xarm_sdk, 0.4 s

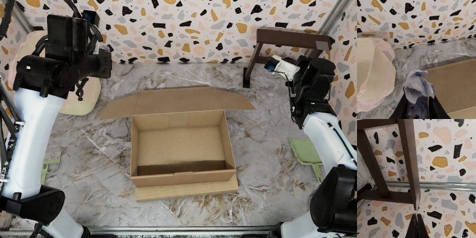R 529 -402 281, 94 -27 -21, 18 -14 97, 0. L 453 210 370, 76 -7 -64, -14 -99 -6, 24. Camera -4 -1 850, 48 0 -87, 0 -100 0
right.set_servo_cartesian([528.7, -402.1, 280.6, 102.4, -4.5, 72.7])
right.set_gripper_position(3)
left.set_servo_cartesian([453.4, 210.0, 370.5, -174.7, -49.8, -12.3])
left.set_gripper_position(219)

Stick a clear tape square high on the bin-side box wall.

right.set_servo_cartesian([464.6, -290.6, 270.9, 126.3, -25.3, 88.0])
right.set_gripper_position(0)
left.set_servo_cartesian([524.2, 332.6, 407.3, -175.0, -63.5, -1.2])
left.set_gripper_position(177)
